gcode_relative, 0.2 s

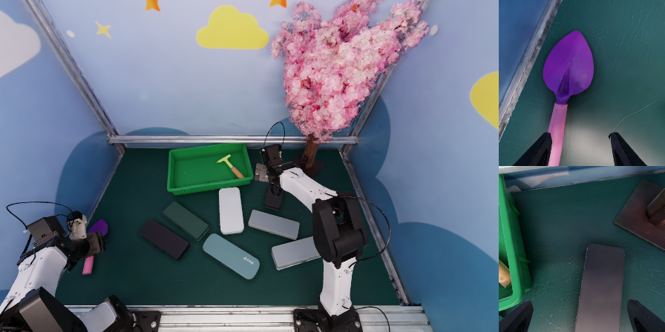R 498 -168 108, 64 -8 -77, -15 -99 -2, 91. L 217 462 69, 44 19 -88, 41 -91 0, 59. Camera -58 -57 808, 65 -2 -76, -1 -100 1

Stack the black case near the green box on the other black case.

T1 G91 G1 X-4.3 Y-5.5 Z-8.1 A-0.1 B0.6 C-2.0 S91.6
T2 G91 G1 X-1.6 Y7.2 Z-2.9 A0.2 B-0.4 C-2.0 S58.2
